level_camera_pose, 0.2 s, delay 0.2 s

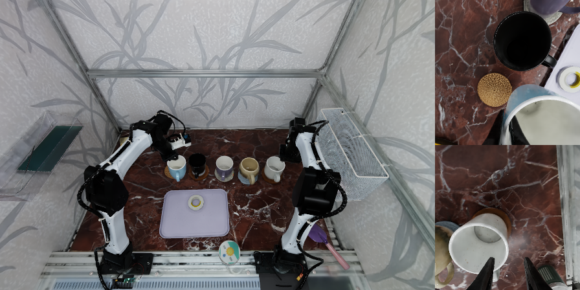R 331 742 517, 8 98 17, 97 -4 -24, 38. L -198 720 521, 27 95 16, 45 3 -89, 8. Camera 883, 0 77 64, 100 0 0
R583685379508598517597496476038 L450680380527595516545503411008

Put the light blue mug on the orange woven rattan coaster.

L445685390538592507527496404000
